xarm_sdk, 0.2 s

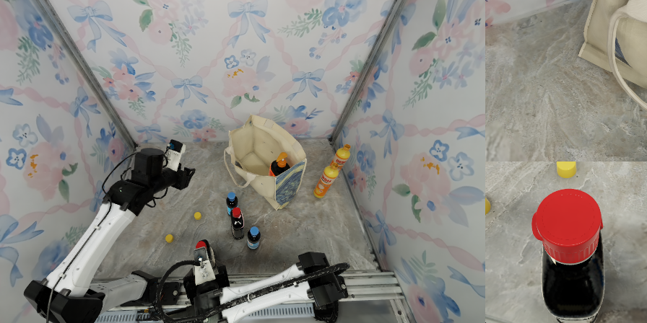R 45 85 194, 72 23 -66, 26 -96 -5, 74. L 345 161 313, 73 -35 -59, -42 -91 1, 56. Camera -90 -32 918, 61 -1 -80, -3 -100 -1
right.set_servo_cartesian([44.8, 85.1, 194.3, -175.8, -48.5, 12.0])
right.set_gripper_position(681)
left.set_servo_cartesian([345.3, 160.8, 312.8, 178.7, -54.0, -23.9])
left.set_gripper_position(514)

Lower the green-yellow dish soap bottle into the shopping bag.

right.set_servo_cartesian([44.7, 82.3, 191.8, -180.7, -48.5, 16.7])
right.set_gripper_position(678)
left.set_servo_cartesian([336.6, 204.9, 341.0, 180.9, -58.8, -18.7])
left.set_gripper_position(513)
